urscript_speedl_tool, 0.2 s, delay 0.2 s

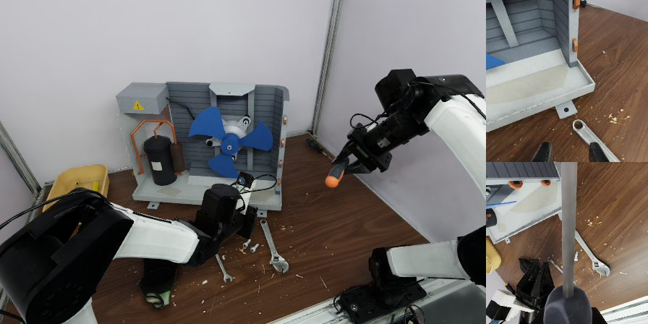R 232 380 500, -48 83 29, 69 56 -46, 24. L 14 530 504, 44 42 79, 87 3 -50, 29. Camera 657, 0 59 80, 100 0 0

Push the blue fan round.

speedl(in_tool([0.000, 0.000, 0.000, 0.00, 0.00, 0.00]), a=5) # right
rq_move(255) # right
speedl(in_tool([0.199, -0.088, 0.089, 0.42, 0.46, -0.13]), a=5) # left
rq_move(173) # left
